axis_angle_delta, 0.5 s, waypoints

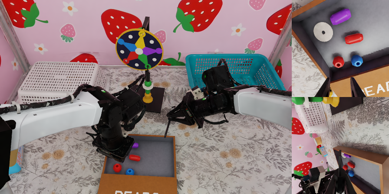R 348 -81 132, 18 78 -60, -28 -54 -79, 14. L 226 90 87, 1 -3 -100, -44 -90 2, 34. Camera -119 0 714, 69 1 -73, 1 -100 0

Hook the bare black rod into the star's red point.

right position: -0.1 0.1 0.0; rotation: 0.88 0.44 0.19 0.5; gripper: 0.0
left position: -0.2 0.4 -1.3; rotation: 0.83 0.04 -0.55 2.0; gripper: 3.5
